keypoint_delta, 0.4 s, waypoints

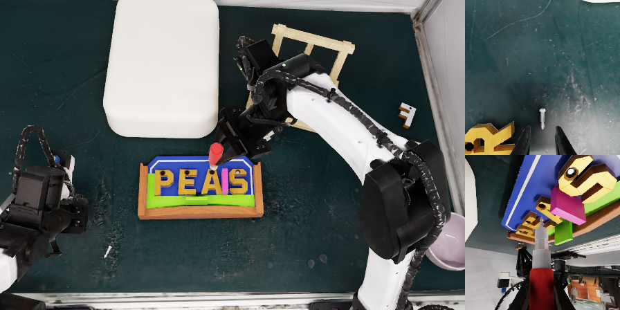R 22 726 301, -59 76 -28, 51 8 -85, 23. L -262 823 230, 4 86 51, 100 -1 -6, 26. Camera 860, 6 92 38, 100 -7 0

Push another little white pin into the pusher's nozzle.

R498506502514503479491499518 L500504505498505492498505492
